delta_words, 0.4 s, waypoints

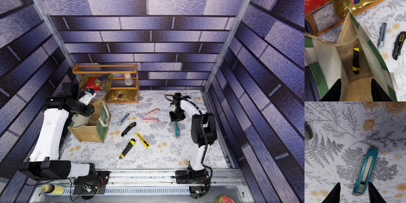R 168 807 489, -10 99 1, 97 10 21, 44. L -376 596 440, 1 87 50, 92 19 -36, 47. Camera 880, 0 76 64, 100 0 0

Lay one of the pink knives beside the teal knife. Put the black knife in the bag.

R left 47 up 5 away 24 tipaway 2 ccw 21 tipleft 8 open 7 L right 60 down 17 away 7 tipnear 5 cw 1 tipleft 1 close 1
